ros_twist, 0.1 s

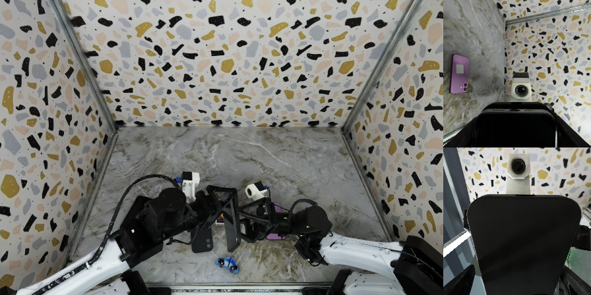R 133 16 295, -3 97 25, -1 25 -97, 92. L 186 39 297, 52 -81 -27, 2 -30 95, 74. Camera -138 62 889, 65 -1 -76, 0 -100 1

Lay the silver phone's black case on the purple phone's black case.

right_twist: {linear: {x: -0.001, y: 0.005, z: 0.000}, angular: {x: 0.00, y: 0.00, z: 0.00}}
right_gripper: {position: 0.092}
left_twist: {linear: {x: 0.000, y: 0.000, z: 0.000}, angular: {x: 0.00, y: 0.00, z: 0.00}}
left_gripper: {position: 0.055}
